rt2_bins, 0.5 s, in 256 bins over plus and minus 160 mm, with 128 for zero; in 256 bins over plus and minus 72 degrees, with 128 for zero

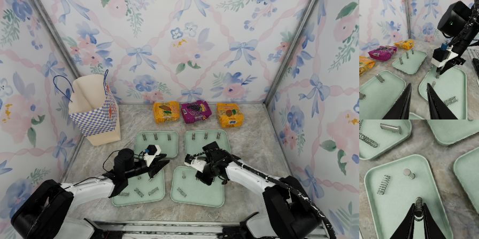R 246 -126 57, 21 44 -87, 89 -45 -2, 17. L 284 21 151, 42 -87 -25, -90 -44 2, 30. Camera -103 -56 878, 64 1 -76, -3 -100 -3

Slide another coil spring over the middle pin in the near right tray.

0 128 128 128 128 128 128 255 128 128 128 128 128 128 170
